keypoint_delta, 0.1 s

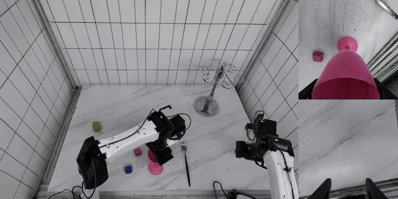R 424 746 328, 7 95 32, 98 -1 -21, 56. L 39 741 317, -3 100 -1, 55 1 -84, 81. Camera 897, 1 76 65, 100 -1 0

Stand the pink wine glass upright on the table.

R500500500495500501504500499 L500500500507500489493500511
